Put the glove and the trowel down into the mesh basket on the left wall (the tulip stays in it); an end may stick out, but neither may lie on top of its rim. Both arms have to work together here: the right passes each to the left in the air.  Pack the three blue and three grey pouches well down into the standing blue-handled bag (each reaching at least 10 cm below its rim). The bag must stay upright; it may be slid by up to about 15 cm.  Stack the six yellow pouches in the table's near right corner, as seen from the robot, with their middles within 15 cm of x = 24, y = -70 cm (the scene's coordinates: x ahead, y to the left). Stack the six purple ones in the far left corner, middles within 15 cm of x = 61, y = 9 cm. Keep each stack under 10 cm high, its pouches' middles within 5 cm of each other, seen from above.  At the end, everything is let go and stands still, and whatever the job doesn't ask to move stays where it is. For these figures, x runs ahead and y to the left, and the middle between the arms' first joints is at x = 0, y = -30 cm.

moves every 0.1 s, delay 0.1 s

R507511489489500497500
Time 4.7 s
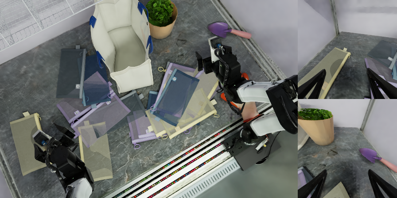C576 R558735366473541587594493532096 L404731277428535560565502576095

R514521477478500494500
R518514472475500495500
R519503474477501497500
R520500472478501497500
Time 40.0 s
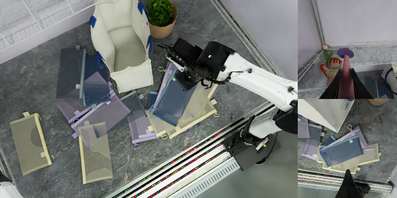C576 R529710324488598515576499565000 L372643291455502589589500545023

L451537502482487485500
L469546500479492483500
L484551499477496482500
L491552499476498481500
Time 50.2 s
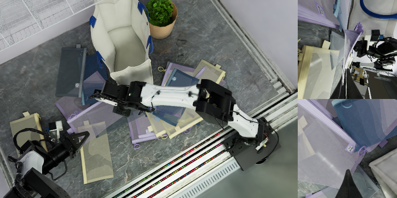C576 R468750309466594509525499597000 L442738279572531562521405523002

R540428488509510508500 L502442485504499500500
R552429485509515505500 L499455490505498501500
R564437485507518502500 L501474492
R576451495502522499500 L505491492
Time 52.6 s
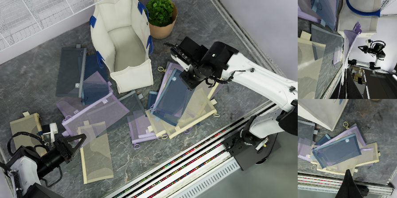C576 R534715326488598515576499565000 L442722275572528563520404520002

L483491504501491503500
L466481507502482506500
L455476509502477507500
L452476511501476505500
L455485515500479501500
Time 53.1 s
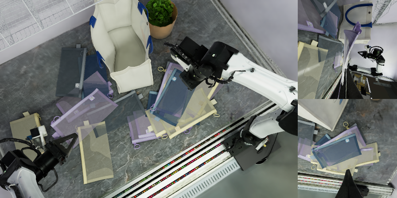C576 R534715326488598515576499565000 L434717275559532574524405522002

L457492517498480499500
L457494520498482499500
L456493522499482501500
L455491524500482502500
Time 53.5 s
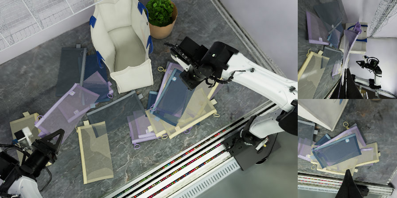C576 R534715326488598515576499565000 L424714279544533583518406528002

L455491524501481502500
L456491525502481503500
L457491527503481503500
L458491529505480503500
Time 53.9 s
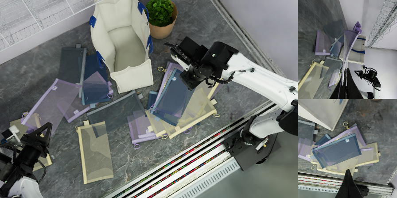C576 R534715326488598515576499565000 L413713285529535589511406533002

L459493530506480503500
L460497531506479502500
L460499532507477501500
L459501532508475502500
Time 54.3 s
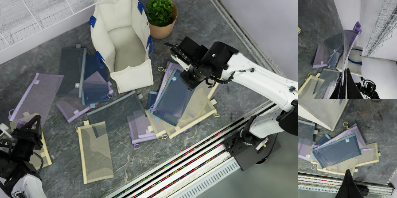C576 R534715326488598515576499565000 L403712291512533594505406532002

L458500532510473502500
L455501532512471503500
L454501532514469503500
L453503534516468504500
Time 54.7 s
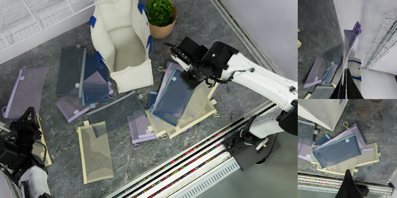C576 R534715326488598515576499565000 L394716300491530595496405530002

L453503535519467504500
L457510537518469503500
L460512539518471503500
L469515534511479502500
